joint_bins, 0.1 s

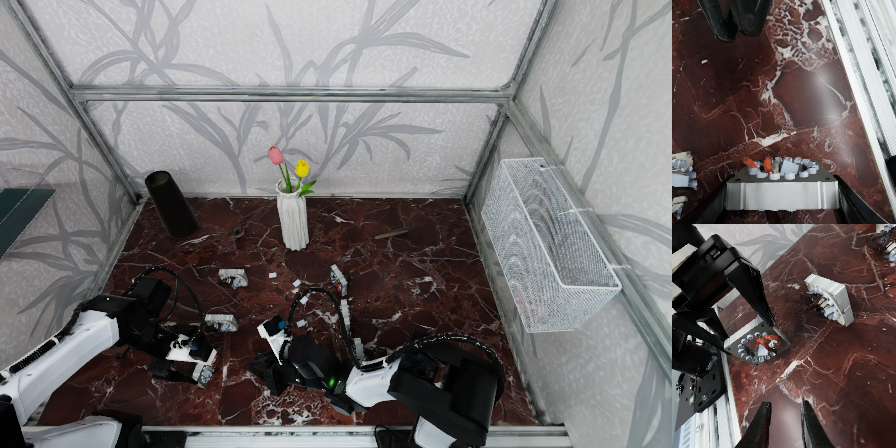R joints 63 91 24 43 -8 28, 154 60 87, 26 88 -39, 74 -44 -50, 24. L joints -9 70 41 -61 32 95, 153 186 80, -12 -52 -84, -97 24 -1, 67. Camera -102 -110 867, 64 -1 -76, 0 -100 1

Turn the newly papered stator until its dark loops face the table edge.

120 119 128 113 119 116 67 128 122 125 130 128 118 72
